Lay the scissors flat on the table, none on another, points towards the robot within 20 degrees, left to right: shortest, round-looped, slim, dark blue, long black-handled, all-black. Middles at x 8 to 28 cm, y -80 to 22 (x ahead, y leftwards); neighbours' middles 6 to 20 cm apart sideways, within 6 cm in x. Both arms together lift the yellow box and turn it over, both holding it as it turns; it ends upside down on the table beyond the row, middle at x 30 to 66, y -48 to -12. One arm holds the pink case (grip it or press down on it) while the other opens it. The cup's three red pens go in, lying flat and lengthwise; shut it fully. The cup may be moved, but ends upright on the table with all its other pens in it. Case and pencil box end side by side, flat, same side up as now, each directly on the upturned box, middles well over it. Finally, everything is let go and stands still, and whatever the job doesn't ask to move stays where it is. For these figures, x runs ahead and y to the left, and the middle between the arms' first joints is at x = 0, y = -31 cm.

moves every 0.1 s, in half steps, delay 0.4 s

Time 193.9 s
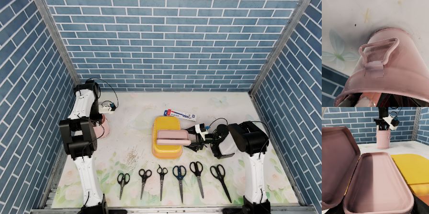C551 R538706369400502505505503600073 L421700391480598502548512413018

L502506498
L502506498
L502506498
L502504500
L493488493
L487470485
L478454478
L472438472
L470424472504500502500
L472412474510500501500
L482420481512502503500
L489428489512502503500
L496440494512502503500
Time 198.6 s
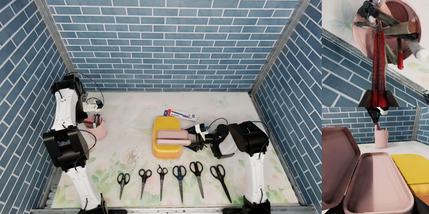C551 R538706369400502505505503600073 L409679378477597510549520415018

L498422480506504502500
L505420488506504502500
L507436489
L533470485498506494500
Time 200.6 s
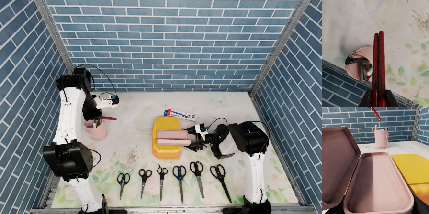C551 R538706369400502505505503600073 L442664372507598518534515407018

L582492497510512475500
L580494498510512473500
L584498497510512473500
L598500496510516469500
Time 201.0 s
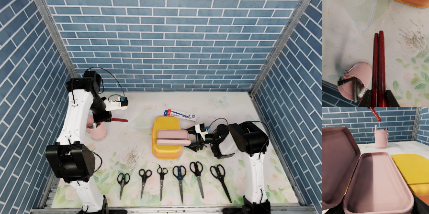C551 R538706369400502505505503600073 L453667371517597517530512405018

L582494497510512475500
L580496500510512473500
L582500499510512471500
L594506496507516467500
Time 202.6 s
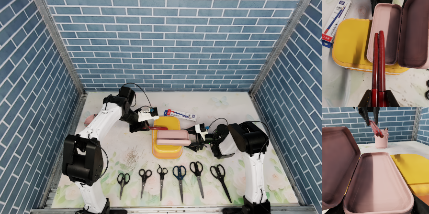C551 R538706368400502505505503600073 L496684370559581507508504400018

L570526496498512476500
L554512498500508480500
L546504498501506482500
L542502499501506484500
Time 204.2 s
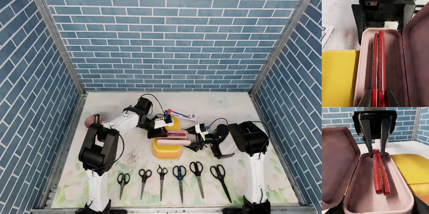C551 R538706368400502505505503600073 L517699371574567498497500400017

L513494491500504494500
L508494495
L504498498
hold
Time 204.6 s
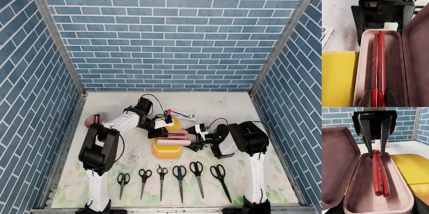C551 R538706368400502505505503600073 L518699371575567497496500400017

hold
hold
hold
hold
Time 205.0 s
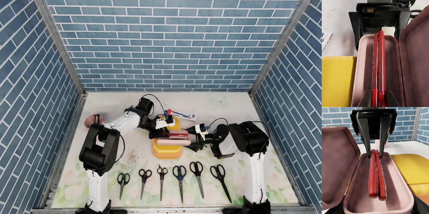C551 R538706368400502505505503600073 L519698370576565496495500400017

hold
L498504500500498502500
L496510500
L496512500
L496514502
L496516504
L498516504
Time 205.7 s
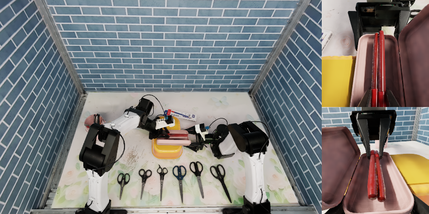C551 R538706368400502505505503600073 L519699370576565496495500400017

L498514506
L498510506
L498510504500500502514
L496508504500500502511
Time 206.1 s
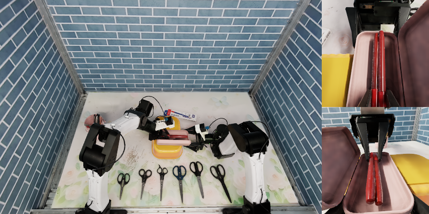C551 R538706368400502505505503600073 L519701369576565496495499400017

L496508504498498502507
L496508504
L498506504
L498502504
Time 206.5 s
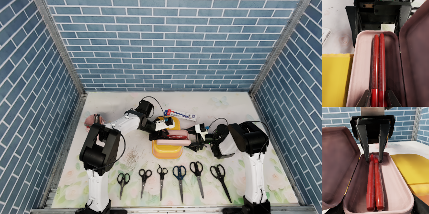C551 R538706368400502505505503600073 L519701369576565496495500400024

L498500504
L498500504
L498500504
L498500504
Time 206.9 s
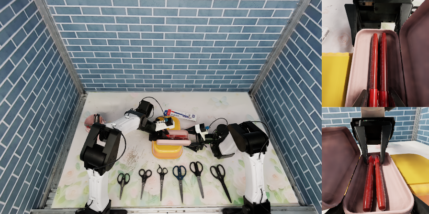C551 R538706368400502505505503600073 L519702369576565496495499400028

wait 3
L498478502
L498456500
L500428500
L500408496
L497422492466470501500
L495444486428440504500
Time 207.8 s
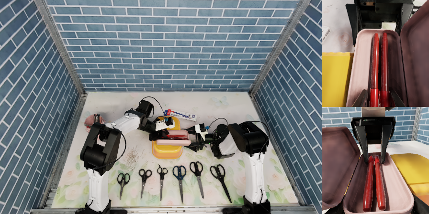C551 R538706368400502505505503600073 L519701370576565496496499400028

L493464483398414504500
L495474486384402505500
L495474492378394504495
L498472494376390504495
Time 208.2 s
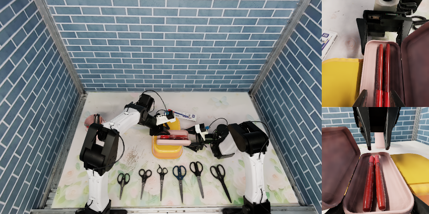C551 R538706368400502505505503600073 L520693372576565496502491400028

L484470495412412507493
L467468495449436510493
L441464495479450518494
L419464492494454525500
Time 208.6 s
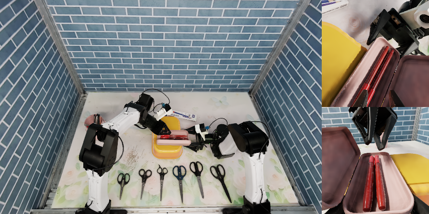C551 R538706368400502505505503600073 L519694371575566494545443431026

L403468496500452530500
L399474496503452532500
L399482496505454532500
L397484494505454534500
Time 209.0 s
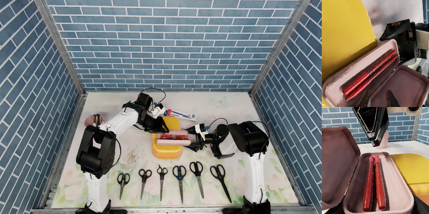C551 R538706368400502505505503600073 L514692370571570499566432468019

L395484496507452532500
L395482496509452531500
L393482495511452531500
L393482495511452531500
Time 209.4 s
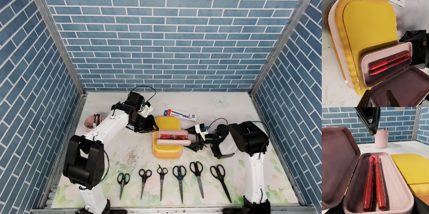C551 R538706368400502505505503600073 L500688370559579515581443485019

L393484495512450529500
L393484495514450529500
L391482495516450529500
L392478499518450527500
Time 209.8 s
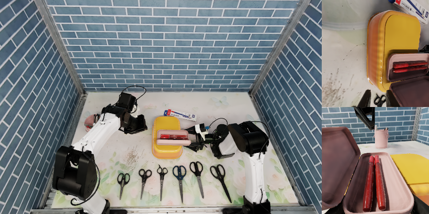C551 R538706368400502505505503600073 L486686370542586529590456502019

L392476501522450526500
L392476501524450526500
L394474502526450526500
L392472505530450526500
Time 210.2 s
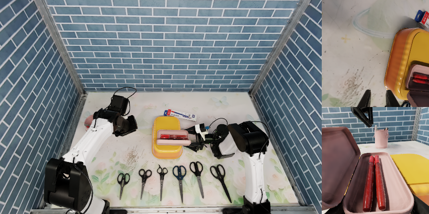C551 R538706368400502505505503600073 L470684369520589541592468524019

L392470505532450526500
L392470503534450525500
L392466505536452523500
L392464505538452523500
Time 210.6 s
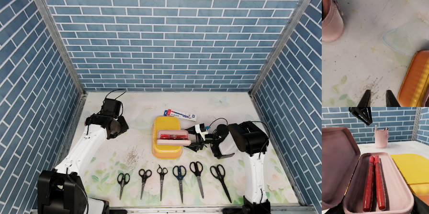C551 R538706368400502505505503600073 L458683368502587549588475540019

L392462505538452523500
L400460506538456523500
L422462504534466519500
L432462503532472518500
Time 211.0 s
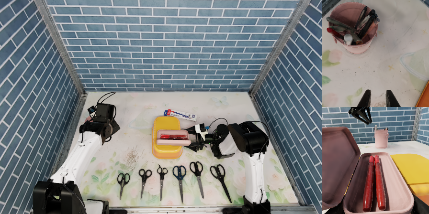C551 R538706368400502505505503600073 L443682367481580557579478557019

L440464501529474516500
L450466500525478514500
L466480499519484511500
L478490498515490509500
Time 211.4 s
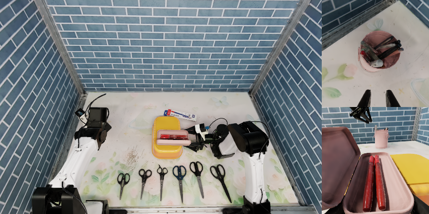C551 R538706368400502505505503600073 L431680367464571561570477568019

L482498495513492507500
L484500495510494505500
L486496497510494505500
L486496497510494505500
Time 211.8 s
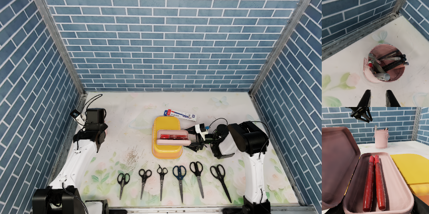C551 R538706368400502505505503600073 L426680368456564563565475571019

L488500497510494505500
L488500495508494505500
L488494495508494505500
L488490497508496505500
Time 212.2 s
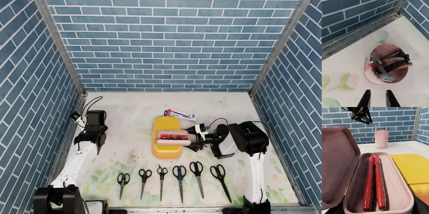C551 R538706368400502505505503600073 L425682368456564563565474571019

L488488497506496506500
L488490495506496506500
L488490495506494506500
L490490495506496506500
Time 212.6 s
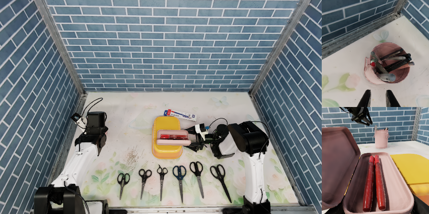C551 R538706368400502505505503600073 L425683368456563564565474571019

L492488497504496504500
L496488498
L498492500
hold
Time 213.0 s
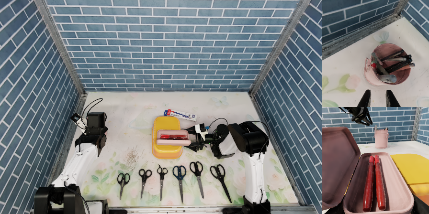C551 R538706368400502505505503600073 L425684368454562564564474572019

hold
hold
L494504506
L487512513
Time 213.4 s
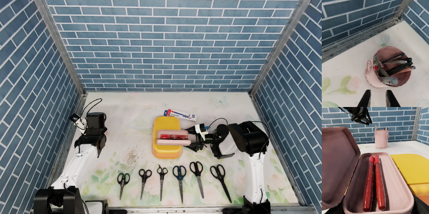C551 R538706368400502505505503600073 L424682367452560564564473572019

L482518520
L482528524
L494526521498506496500
L501520514500506496500
L503524516498506496500
L498530520498506496500
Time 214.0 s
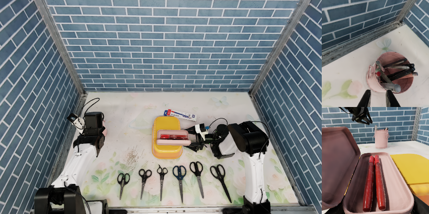C551 R538706368400502505505503600073 L421682368450559564562473574019

L494538523496506496500
L496536522496506496500
L500532522496506498500
L503526516498506498500
